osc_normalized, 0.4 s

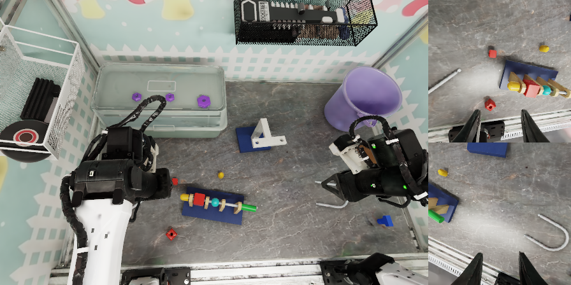R 243 -182 208, 21 25 -95, 31 -93 -17, 39. L 248 278 188, 16 -22 -96, 5 -97 23, 42. Camera 127 179 750, 40 -8 -91, -4 -100 7

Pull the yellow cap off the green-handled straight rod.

[-0.045, 0.260, -0.121, 0.157, 0.002, 0.277, 0.17, -0.026, 0.011, -0.140, -0.187, 0.105, 0.197, 0.13]
